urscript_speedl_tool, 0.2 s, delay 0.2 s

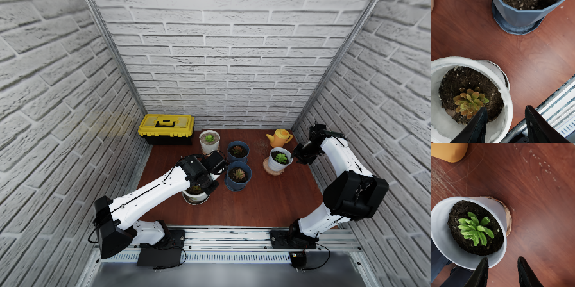R 453 637 408, -5 98 21, 69 19 -70, 35. L -24 610 249, 14 97 22, 67 7 -74, 40. Camera 802, 1 78 63, 100 -1 0

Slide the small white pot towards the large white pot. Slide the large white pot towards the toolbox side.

speedl(in_tool([-0.002, -0.002, 0.000, 0.00, 0.00, 0.00]), a=5) # right
rq_move(159) # right
speedl(in_tool([0.001, -0.002, -0.001, 0.01, -0.01, -0.01]), a=5) # left
rq_move(146) # left
